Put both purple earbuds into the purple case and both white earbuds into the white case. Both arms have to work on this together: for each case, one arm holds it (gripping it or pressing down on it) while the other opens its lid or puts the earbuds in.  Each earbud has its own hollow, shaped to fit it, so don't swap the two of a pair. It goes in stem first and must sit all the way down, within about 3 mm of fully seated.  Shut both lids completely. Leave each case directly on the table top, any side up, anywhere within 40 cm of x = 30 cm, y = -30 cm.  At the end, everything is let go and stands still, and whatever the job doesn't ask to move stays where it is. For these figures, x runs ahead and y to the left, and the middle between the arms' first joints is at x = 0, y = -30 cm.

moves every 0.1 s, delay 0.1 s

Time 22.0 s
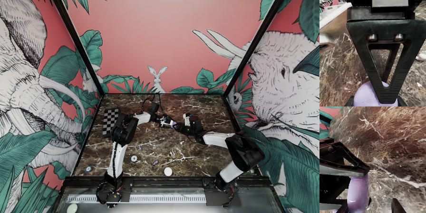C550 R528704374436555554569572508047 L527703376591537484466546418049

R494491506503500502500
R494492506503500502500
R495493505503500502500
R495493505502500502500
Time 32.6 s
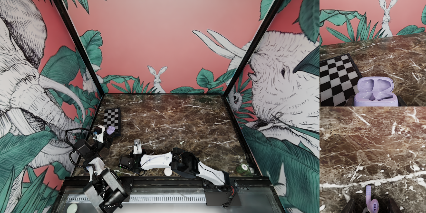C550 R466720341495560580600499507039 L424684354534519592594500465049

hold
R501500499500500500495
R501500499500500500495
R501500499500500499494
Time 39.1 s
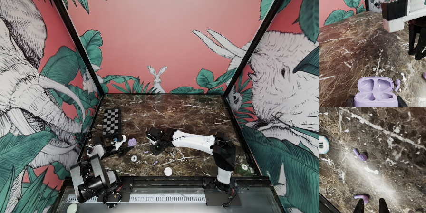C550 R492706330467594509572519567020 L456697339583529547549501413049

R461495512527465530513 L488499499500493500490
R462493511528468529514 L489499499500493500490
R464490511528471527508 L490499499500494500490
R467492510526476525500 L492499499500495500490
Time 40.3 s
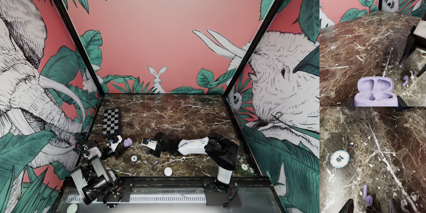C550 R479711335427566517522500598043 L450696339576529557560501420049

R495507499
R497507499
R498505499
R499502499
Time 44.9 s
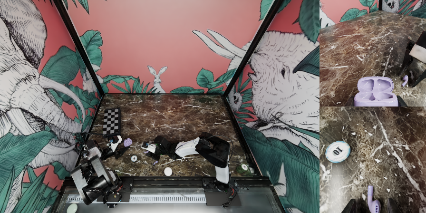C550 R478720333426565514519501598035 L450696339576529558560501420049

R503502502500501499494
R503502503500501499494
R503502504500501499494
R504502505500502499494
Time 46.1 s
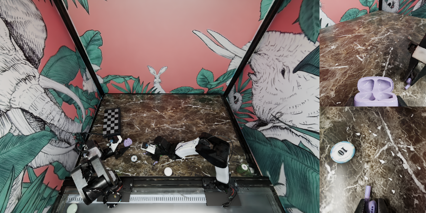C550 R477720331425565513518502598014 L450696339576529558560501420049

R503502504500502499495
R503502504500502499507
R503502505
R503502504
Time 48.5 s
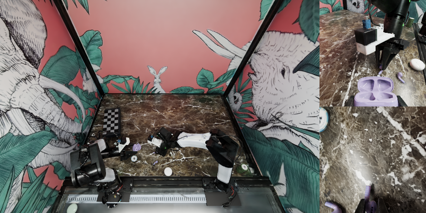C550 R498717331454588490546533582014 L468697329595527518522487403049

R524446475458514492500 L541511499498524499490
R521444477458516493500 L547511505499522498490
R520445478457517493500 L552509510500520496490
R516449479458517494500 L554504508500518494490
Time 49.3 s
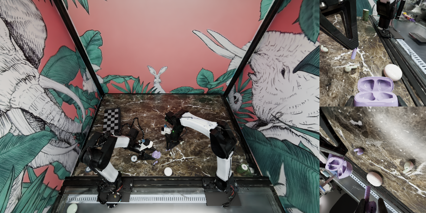C550 R515697328466577446581553525014 L498704321592524470473482405049

R482481489486506506500 L519491505499504494490
R481486491492504508500 L510492507500501495490
R481485494495503509500 L507493505501501496490
R482483496497502510500 L505495504501502496490
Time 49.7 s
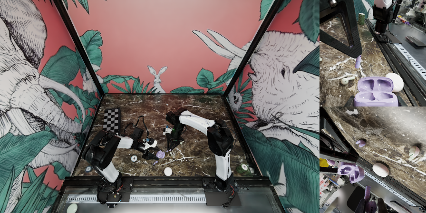C550 R515697327466573441584552515014 L501703322592522468472481406049

R482483496498501511500 L504496502501502497490
R483483496498501511500 L504496502500502497490
R483483496499501511500 L504495502501502497490
R484485497499501510500 L503496502501502497490
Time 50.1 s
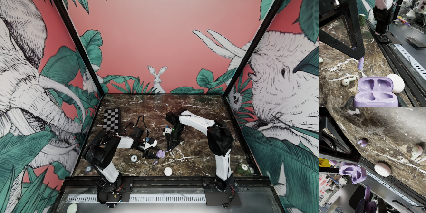C550 R514696326464571440584553513014 L502702323592520468471481406049

R486486498500500508500 L502497501
R489488500501500507500
R494491501501500505500
R498495501
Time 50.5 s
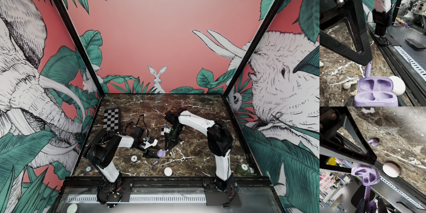C550 R510693326459568439580559512014 L502701323592519467469483406049

R500497500
R501498501
R501498501
R502498500
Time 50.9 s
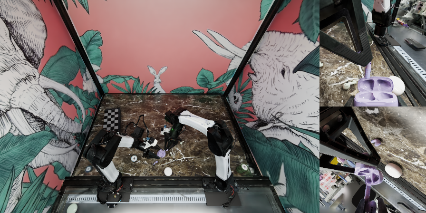C550 R510693326458567439579560512014 L502701323592519466469483406049

R502499500
R501500500
R501502500
R501502500
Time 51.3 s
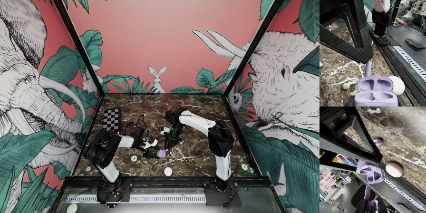C550 R510692326458568440579560512014 L502701323592519466469483406049

R501502500
R501502500
R501502500
R501502500
R501502500
R501502500
R500505502497497501500
R498509504493494502500
R494512502493494502500
R493516499493496501500
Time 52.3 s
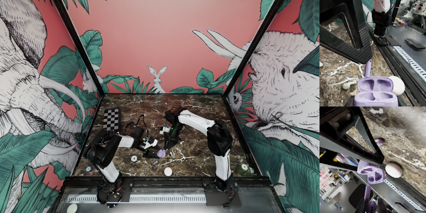C550 R509693327460566437577562516014 L502701323592519466469483406049

R495513495494499500500
R494509496495500500500
R492509498495501500500
R491510498496501500500
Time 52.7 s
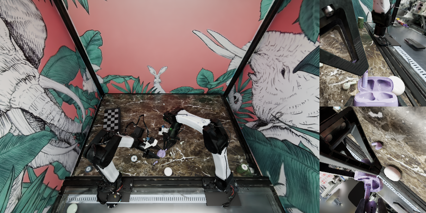C550 R508695327460565436576562516014 L502701323592519466469483406049

R491509498496501499500
R492507498496501499500
R493507498496501499500
R494506499496501499500
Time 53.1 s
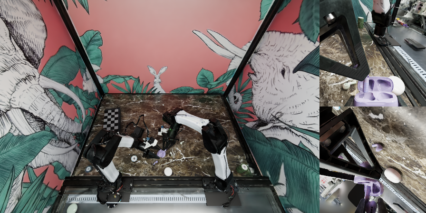C550 R507696327460565435576563517014 L502701323592519466469483406049

R494506499496501499500
R494505499496501499500
R496505498496501499500
R498502499497501499500
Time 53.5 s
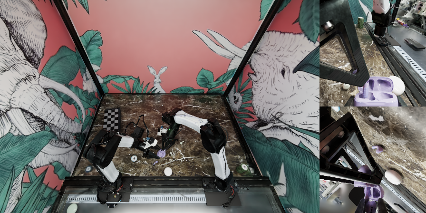C550 R506698327461564434577563515014 L502701323592519466469483406049

hold
hold
hold
hold
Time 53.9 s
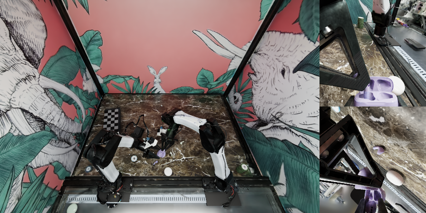C550 R506697327460563434577563514014 L502701323592519466469483406049

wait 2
R500499499
R498498499500500498500
R496497498
R495497497
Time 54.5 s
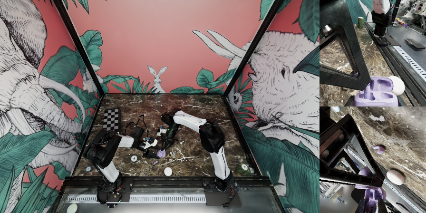C550 R505697327460563433577562513014 L502701323592519466469483406049

R497499497
hold
R499501500
R498503501
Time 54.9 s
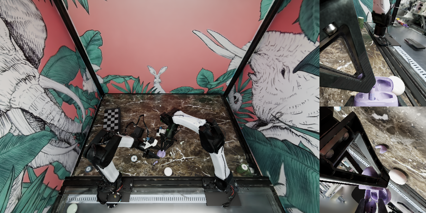C550 R504696326461563433578562513014 L502701323592519466469483406049

R498504501
R498505500
R497505500
R497506501
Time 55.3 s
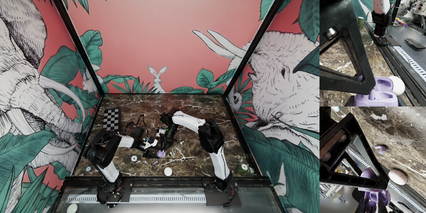C550 R504697326461563433578561512014 L502701323592519466469483406049

R498506501
R498505501
R499504501
R499504501
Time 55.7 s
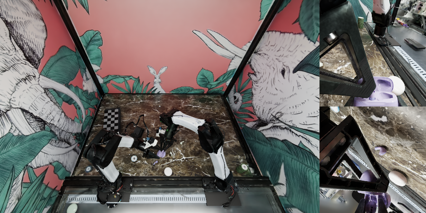C550 R504698326461563433578561513014 L502701323592519466469483406049

R499503500
R499504500
R499503501
R500503500
R500503500
R500503500
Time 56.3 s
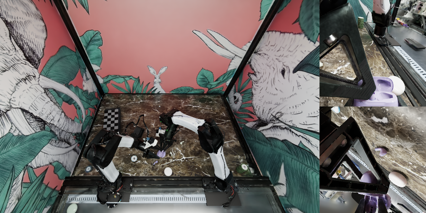C550 R503698326461564433578562513014 L502701323592519466469483406049

hold
hold
hold
hold
R502500500499500499514
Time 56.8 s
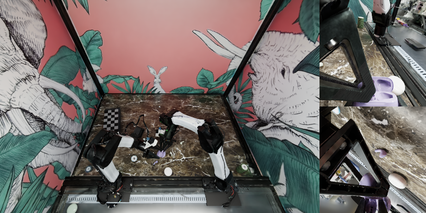C550 R503699326461564434577562513014 L502701323592519466469483406049

R502499500500500499506
R502499500
R503499500500500499495
R511489499500499500500 L500498499
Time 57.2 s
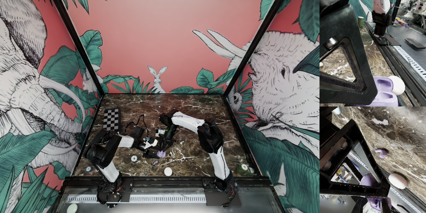C550 R503698326461563434577562513020 L502701323592519466469483406049

R519478498501498501500 L499497498
R536474491506491510500 L491483492502497500490
R551470487512484519500 L484469486503495501490
R562471482518478526500 L477455480505494500490
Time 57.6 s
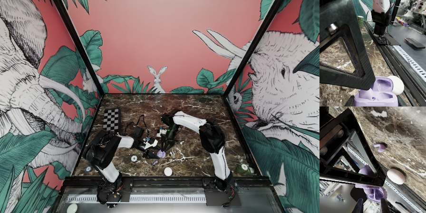C550 R511695324460562432573566517019 L501698321593520468470485406049

R561475483522473531500 L474452479505493500490
R555481483524470534505 L473460476501492503490
R551486483525468536505 L473464474498492504490
R542490483526468536508 L475466479499491503490
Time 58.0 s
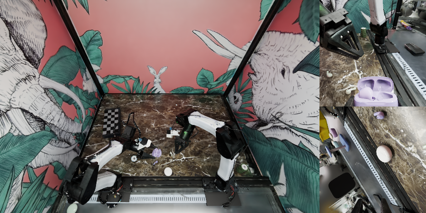C550 R529690319457562434546577544023 L493681316595520478478496403049

R535493484526467536505 L478465486500490503490
R521496487527467536507 L482468495502489501490
R511500489526468536505 L485470501503488500490
R494505492526468536508 L489474512504486498490
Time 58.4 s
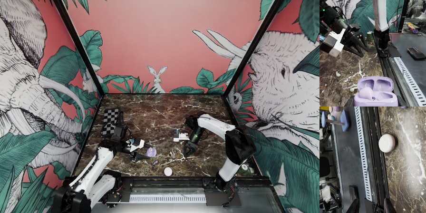C550 R537690315456562435510575565030 L488671314597520488488501401049

R481509497527470537505 L493475521504484497490
R459515503528471538507 L499477536507482494490
R442519505526472538505 L502482548508479491490
R428524509523474537505 L505486558509478488490
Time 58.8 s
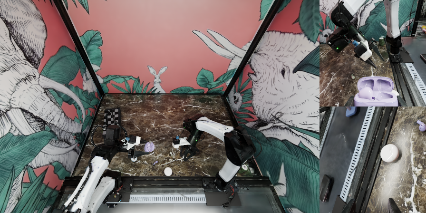C550 R532695313457563436467555577039 L486664319599516503502508400049

R420526514522477536500 L508483564511478486490
R421522518521481534500 L508477563514479484490
R425518517519484532500 L508475559516480483490
R439515515515487528500 L504472549517483484490
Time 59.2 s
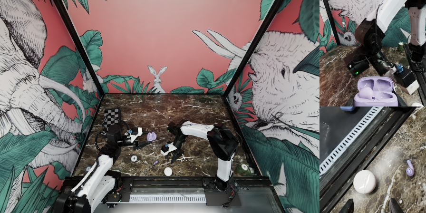C550 R511706314456563436436528571042 L489665336598508520520507402049

R449515513513490524500 L502469538518485485490
R466513510508493518500 L498468522518489488490
R477510507505496513500 L498472510515492491490
R484502506503498510500 L497480504511494494490
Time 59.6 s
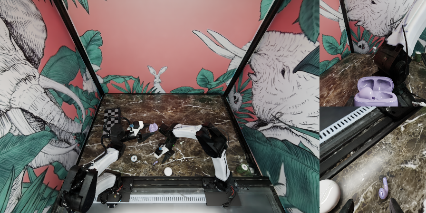C550 R499715316453563438426509566042 L491662347595495531531513406049

R487496504502499509500 L497487502507495496490
R490493502501499507500 L497492502505496497490
R491493501500499506500 L497495502503496498490
R492493500500499506500 L498496502503497498490
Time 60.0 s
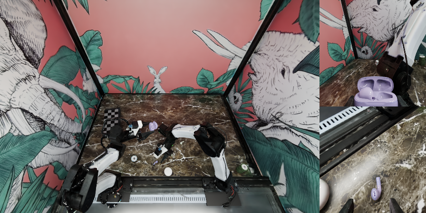C550 R498716317451563439425506566042 L491660347594491532533516407049

R493493500500499506500 L498497501
R494493500500499505500 L499497500
R495494500500499503500
R497496500
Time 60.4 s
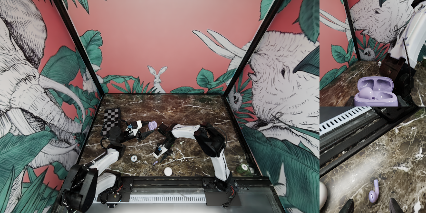C550 R497715317449561439425503566042 L490659347593489534536518408049

R498497500
hold
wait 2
R498505498500496500500
R495510495500492500500
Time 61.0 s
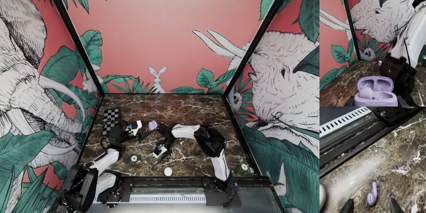C550 R496714317449560439424502565042 L490659347593489534536518408049

R496514495499493500500
R501517494498496498500
R506515495498498498500
R505513497
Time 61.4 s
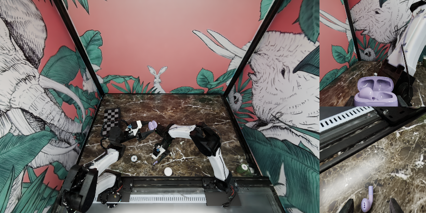C550 R494717317452560436420500560042 L490659347593489534536518408049

R505513497
R505513497
R505511497
R505510497
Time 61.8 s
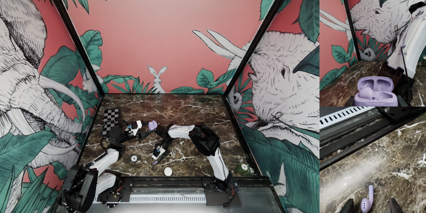C550 R494719317452560436420500560042 L490659347593489534536518408049

R505509497498501497500
R506509496498501497500
R506509496498501497500
R506509496498501497500
